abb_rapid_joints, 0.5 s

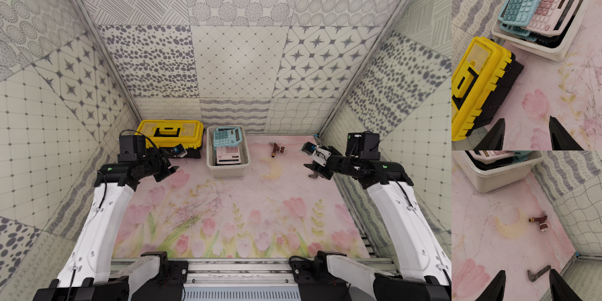R joints -4 71 78 -54 -20 -62, 331 -269 285, 66 31 -69, 73 -50 47, 49. L joints 3 70 75 -53 19 60, 326 264 274, 64 -32 -69, -74 -51 -45, 49. Camera -44 60 799, 63 0 -77, 0 -100 0
T_ROB_R: MoveAbsJ [-3.7,70.7,77.8,-54.0,-20.4,-61.6], vmax, fine, tool0;
T_ROB_R: g_MoveTo 48.9;
T_ROB_L: MoveAbsJ [2.5,70.0,75.2,-53.0,19.4,60.0], vmax, fine, tool0;
T_ROB_L: g_MoveTo 48.7;

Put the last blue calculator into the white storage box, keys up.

T_ROB_R: MoveAbsJ [-3.7,70.2,76.8,-55.0,-21.4,-61.3], vmax, fine, tool0;
T_ROB_R: g_MoveTo 49.8;
T_ROB_L: g_MoveTo 49.7;
